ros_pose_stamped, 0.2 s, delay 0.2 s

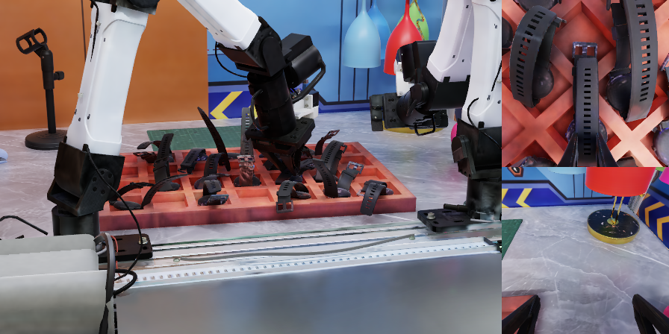R 374 -317 82, 91 -15 -40, -14 -99 4, 96. L 220 -55 46, 30 -30 -90, -71 -70 0, 19. Camera -1071 299 471, 93 -21 -30, -22 -98 0
right_pose: {position: {x: 0.3742, y: -0.3173, z: 0.0817}, orientation: {x: 0.835, y: -0.049, z: 0.545, w: 0.055}}
right_gripper: {position: 0.0964}
left_pose: {position: {x: 0.2200, y: -0.0548, z: 0.0459}, orientation: {x: 0.900, y: -0.377, z: 0.202, w: 0.083}}
left_gripper: {position: 0.0192}

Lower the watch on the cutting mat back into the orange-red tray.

right_pose: {position: {x: 0.3742, y: -0.3173, z: 0.0817}, orientation: {x: 0.835, y: -0.050, z: 0.546, w: 0.056}}
left_pose: {position: {x: 0.2200, y: -0.0541, z: 0.0458}, orientation: {x: 0.900, y: -0.378, z: 0.202, w: 0.083}}
left_gripper: {position: 0.0456}
